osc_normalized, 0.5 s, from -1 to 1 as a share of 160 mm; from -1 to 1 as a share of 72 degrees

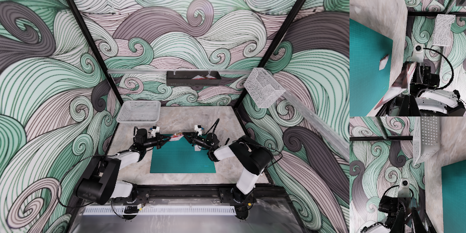R 328 -4 159, 47 88 -1, -1 0 -100, 9. L 294 94 162, 34 -92 -19, 9 -17 98, 1. Camera -58 59 800, 65 0 -76, 0 -100 0

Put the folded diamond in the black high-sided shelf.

[0.000, -0.003, -0.001, 0.000, -0.002, -0.001, 1.00, 0.004, 0.000, 0.011, -0.002, -0.001, 0.002, 1.00]
